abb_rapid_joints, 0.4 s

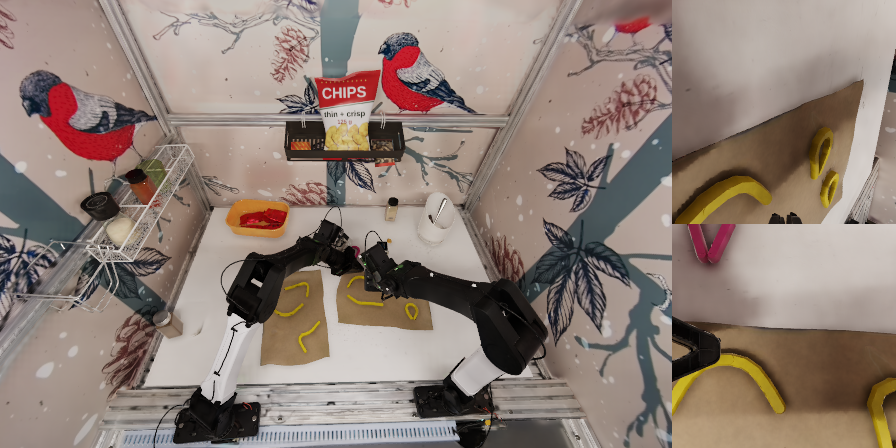R joints 35 91 54 -26 21 34, 335 -153 85, 54 -5 -84, -11 -99 -1, 0. L joints -34 137 104 -22 45 -44, 396 -107 57, -6 -80 -60, -6 -59 80, 0. Camera -112 35 858, 67 -7 -74, -8 -100 2
T_ROB_R: MoveAbsJ [34.5,91.1,54.4,-26.1,20.6,33.8], vmax, fine, tool0;
T_ROB_R: g_MoveTo 0.0;
T_ROB_L: MoveAbsJ [-33.6,137.4,104.0,-22.4,45.3,-43.7], vmax, fine, tool0;
T_ROB_L: g_MoveTo 0.0;

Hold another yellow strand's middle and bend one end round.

T_ROB_R: MoveAbsJ [35.8,93.9,54.2,-22.7,22.1,34.7], vmax, fine, tool0;
T_ROB_L: MoveAbsJ [-32.6,138.8,101.4,-20.0,47.0,-41.0], vmax, fine, tool0;
